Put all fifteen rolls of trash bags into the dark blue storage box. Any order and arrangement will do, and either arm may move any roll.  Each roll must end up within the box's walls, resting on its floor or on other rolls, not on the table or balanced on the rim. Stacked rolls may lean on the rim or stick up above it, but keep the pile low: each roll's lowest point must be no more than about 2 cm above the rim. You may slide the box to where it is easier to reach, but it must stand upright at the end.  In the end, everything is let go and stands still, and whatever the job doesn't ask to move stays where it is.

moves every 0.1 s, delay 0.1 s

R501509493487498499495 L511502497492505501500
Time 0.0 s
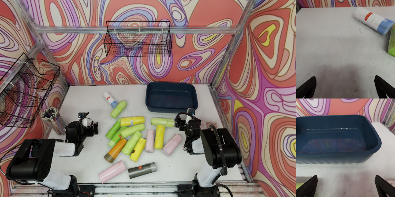C551 R560705377503533594600506495093 L408710369497549587600501503093

R501517486475495497495 L522505494484509503500
R512501492465495498473 L543487503479521504480
R522484499459495499476 L560470512476533504480
R532474511455496502464 L568467522476538504483
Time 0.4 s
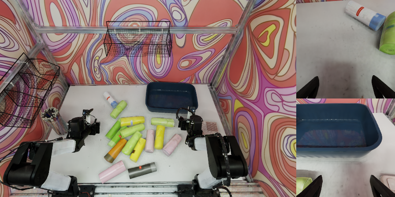C551 R564701380502551586600504495065 L418704374508559580599503488073

R535477514451497505475 L570475523475539504493
R538487521451497508483 L557505514476531504500
R539495526453498511495 L543525506478523504500
R528512516462498511500 L523528493483514503500
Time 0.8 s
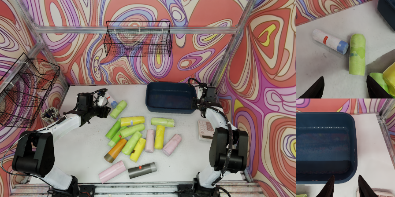C551 R578686396502572569600505492038 L435693387528568568591503459067

R513524503470497510500 L512517491489509502500
R498526486478497508500 L506505492495506501500
R493517486486497505500 L505499496498504500500
R493507487492497503500 L505498498499503499500
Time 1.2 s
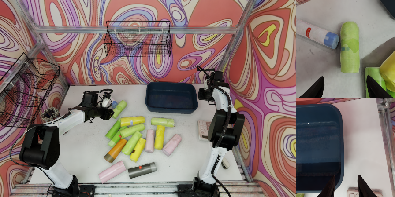C551 R586689402496587549599510489037 L438700386530576558588500453067

R495501493496497502500 L505497499499503499500
R496499497498498501500 L505497500
R496498499 L504498500
R497498500 L502501499
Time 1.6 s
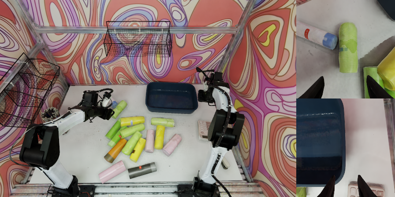C551 R585691400495589545599511489037 L439699386532576557587500451067

L501503499
L500502499
R499502500 L500502500
R499502500
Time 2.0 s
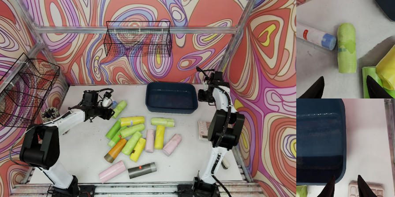C551 R585690400494589545599512490037 L439698385533576556587499450067

hold
R500502500
R499502500
hold
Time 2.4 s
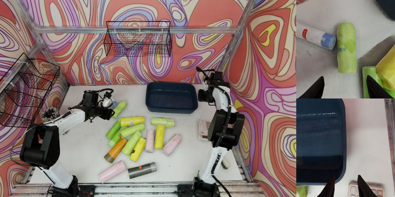C551 R585690400494589545599512490037 L440699385533576556587499450067

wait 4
R500506514501501500500 L503506506497498502500
R500510527 L507511513493496504500
R499526536503501500500 L518518529491495505500
R499536537505502500500 L525523539490494506500
R499537523504502500500 L522529537493495505500
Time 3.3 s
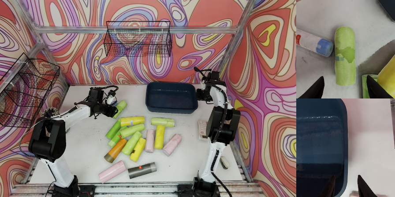C551 R584697407493589544599512491037 L445702392531580552587499450067

R500534513503502499500 L515534529496495504500
R500527504 L502536513498495503500
R501521502501502499500 L497534508500496502500
R502512502501502499464 L495526505502496501500
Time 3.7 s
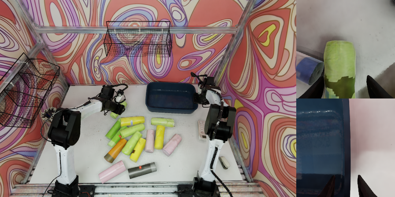C551 R582709409492589544599512492037 L452713401528583548587499451067

R503504502501502499464 L495524502501497501500
R503501500500502500486 L494518499500497501460
R504501499 L494512498499498501460
R497497498500504499500 L494509495498498501460
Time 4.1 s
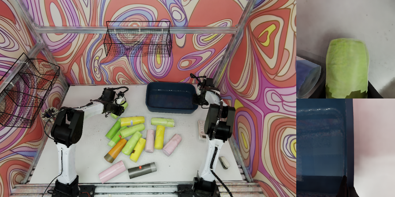C551 R582710410492589545599513492003 L452718402528583549587500451044

R490493498500504498500 L493510493497498502460
R474492499501504498499 L492495489495498502460
R459491499502503498499 L491480485493498503460
R445491497 L489457486493496503490
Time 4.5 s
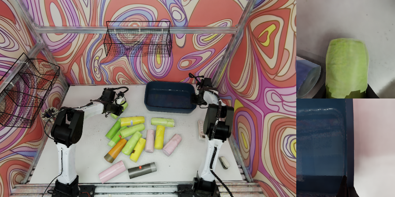C551 R578710410492589545599513490003 L452718401527583548587500451041

R439492495501500499498 L487435488494493502490
R438492494 L492420499500481501490
R441493493500500499498 L496414506505469500490
R446493495500500499499 L509439508505463500490
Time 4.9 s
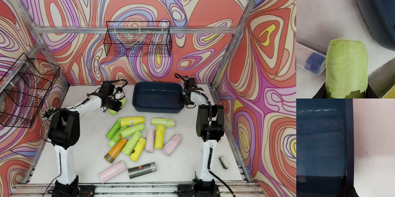C551 R556710410491588546599513494003 L451704400523586546591498458041

R450493497501500499499 L518466507503460500490
R461494499501500499499 L516489506501465500490
R471496502502500499498 L510507508499470501490
R487497502 L495513504498478502490
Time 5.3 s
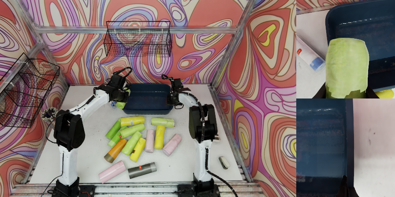C551 R537710409489589545599513499003 L464691403510583555599497486041

R498498502500502499498 L487507503499484503490
R503499502 L484497503501488503490
R503499501 L487493504502492502490
R504500499499501499526 L489493505503494502490
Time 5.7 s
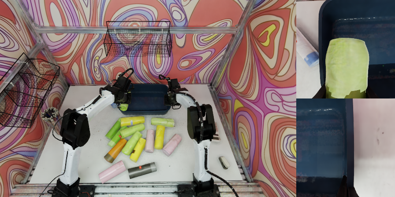C551 R536710408488589545599514499003 L463694403504585553600498496041

R504501498498501498526 L490495504502495502490
R506492488496500498519 L491496503502496502490
R508482478495500498500 L493496503501497501490
R502465465496492498500 L495497502
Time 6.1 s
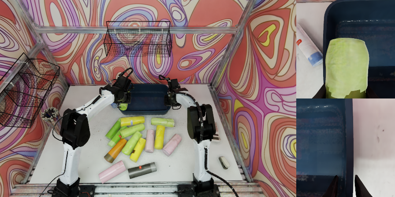C551 R536712406489590541599513499028 L461693404501584554600500500041

R496447454499484499500 L497497502
R487443437502471500512 L498499501
R479449424504460500512
R476467414503452500517
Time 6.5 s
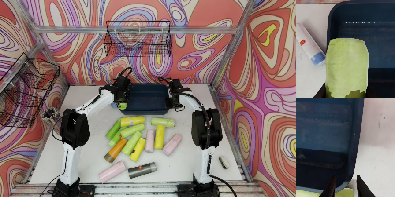C551 R535701393483591538598512515037 L460693404500584554600500501040

R476480412502448499511
R477486416502447500515
R478488418503447501510
R478488420505447503513
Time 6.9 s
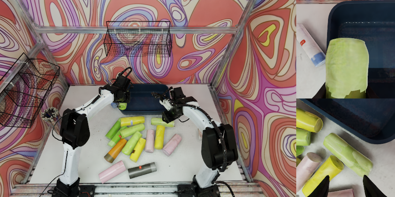C551 R526695364466591523575512565059 L460693404500584554600500501040

R479489420505447505509
R479491421506449506509
R478492422506450507505
R476496420506453508500
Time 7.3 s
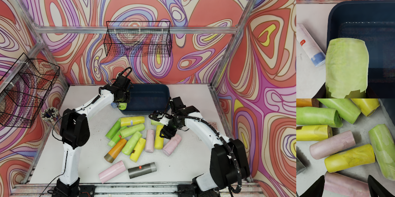C551 R520694344455589509539510591071 L460693404500584554600500501040

R475498420506456509500
R474502424506462509500
R473505430505468508500
R478507448504477507500
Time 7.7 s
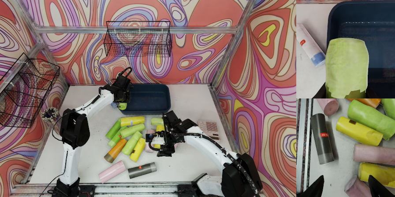C551 R510696320450586492494506600072 L460693404500584554600500501040

R482508463502485505500
R490503482501494504500
R495499493501498504500
R498495498500501503500
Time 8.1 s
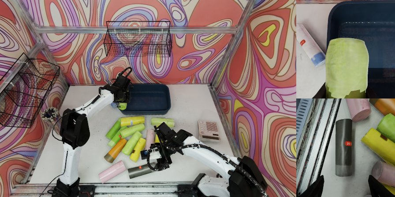C551 R505699308449585485476503597072 L460693404500584554600500501040

R500495497500501503500
R501495496
R501496496
R501496497
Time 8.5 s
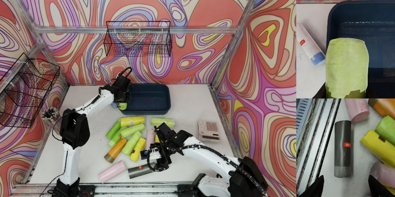C551 R505699308448584486476501597072 L460693404500584554600500501040

R501498497
R501500498
R501500498
hold
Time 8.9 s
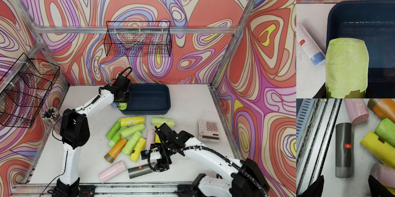C551 R504698308447583485476502597072 L460693404500584554600500501040

hold
hold
R489504502501503500500 L502505508
R475508505503506501500 L503511516499500501490
R460518499504505503494 L509524532500500500490
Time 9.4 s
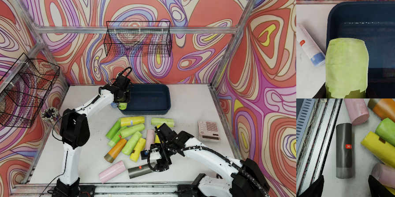C551 R503698307446583485477502597072 L461692405500583555600499501040

R451528497504504503494 L513542541500501500490
R461537498504503502500 L511558532499501501490
R472539504505503502500 L509563521500501501490
R485534509505503502500 L505552509500501501490
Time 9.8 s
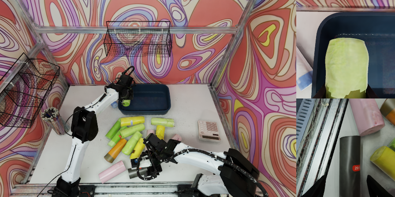C551 R493710301448583483475505597067 L464705417500583556600498502040

R490529510505502502500 L504541504
R492523509505501502500 L502535501500501501490
R494520508505501501500 L501534499
R495513507504501500460 L501527498498501502490
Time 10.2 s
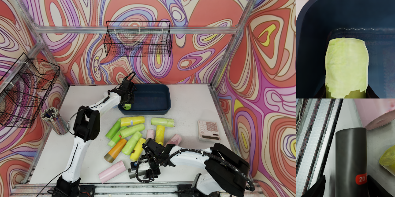C551 R493719301448584483477505597067 L464712418501582557600498501040

R496508506503500500460 L501523496497501502490
R499506503502500499460 L500520494496501502519
R503507501501500497467 L499519493496501503519
R509492501500503494467 L497505488494501504518
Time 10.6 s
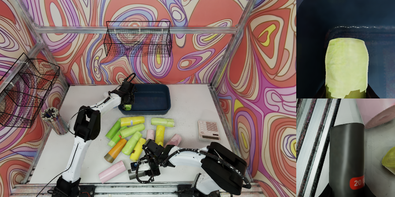C551 R492720301448584484477505597034 L464714418501582557600498501049

R515477500499505490467 L495492483491501505500
R527458513500513489490 L496468483491504505500
R535445528502519490490 L499447485493507505500
R544445549504529491490 L501446470492524507500
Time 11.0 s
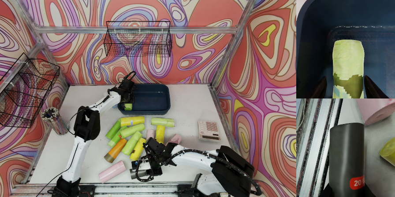C551 R498709303451586487486507599034 L464705417501584555600499500059

R551452561505535490490 L500455452489540511500
R551464572504541489490 L497472436488551514505
R548469579504545489490 L496479436490555513505
R541471589505549491490 L496489438492555511500
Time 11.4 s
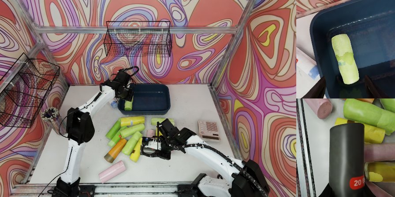C551 R513694325456589510528503596034 L464690404513588547592508461063

R536473596507552493490 L498493442494555509500
R529475602510554495490 L498498442497553506500
R525475607513555497490 L499498442498552504500
R518479609514554498490 L501500442501549502500
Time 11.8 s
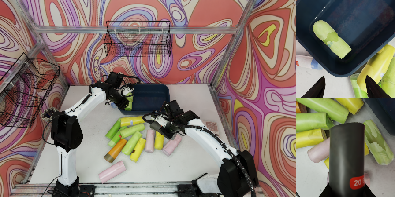C551 R521689349470591529567498574034 L462688390524590535566511426063

R515482609514552499490 L504501444503546500500
R511491605514548499490 L507511451502537499500
R509497602513544498490 L511518462501529499500
R508506596512537498490 L511515478501519498500
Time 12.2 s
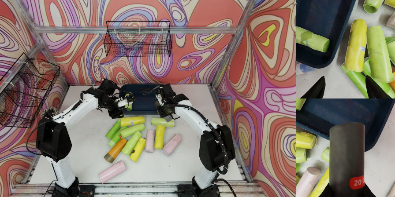C551 R523687378490589544593493536034 L461688375534591525533513406063

R509511591511532498490 L510510486500512498500
R513514571509525497490 L509503491500507497500
R514513554508519497490 L508501491499505497500
R513506532507512496490 L507502490498504498500
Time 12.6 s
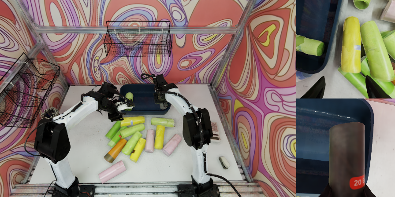C551 R523694403503587550599492509034 L461691373537590524524515404063

R510498520506508496490 L506502488497504498500
R508493515506506496490 L505502489498503499500
R507493515506505497490 L503501492
R507495514506504496490 L502500495
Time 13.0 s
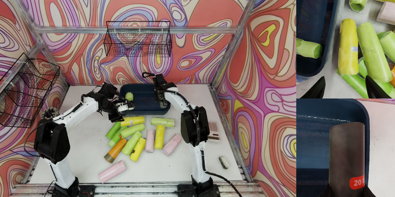C551 R524695406506586550600492503034 L463692372538590522521514403063

R507497513505504496490
R506497512505503497490
R504497510504502498490
R503497507503501499490
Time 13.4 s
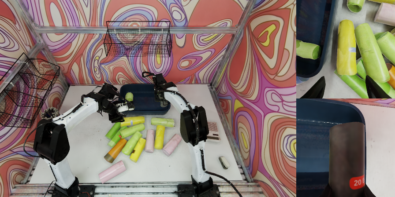C551 R526695408509585552599489500034 L463691371539590521520514403063

R501498505
R500499502
hold
hold
